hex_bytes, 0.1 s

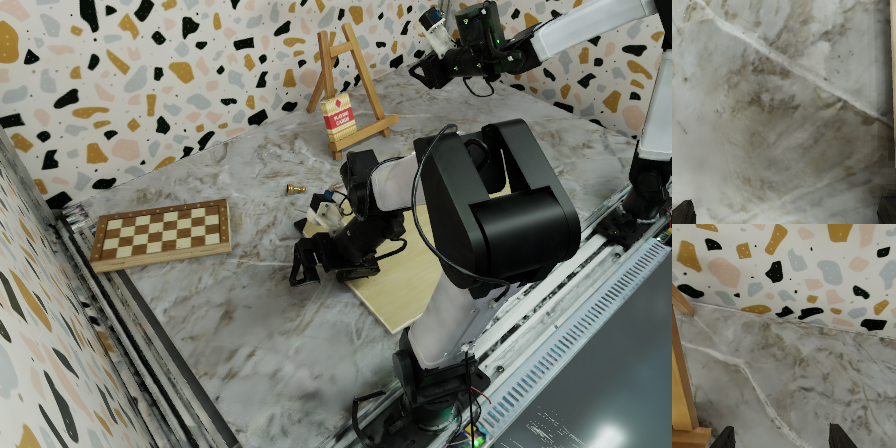R 189 470 987, -55 40 73, 72 -21 66, 50. L -28 602 491, -53 84 6, 77 46 44, 94. Camera 637, 0 70 72, 100 0 0

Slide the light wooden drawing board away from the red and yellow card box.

80080080080080080079183E89F7C1800800800002
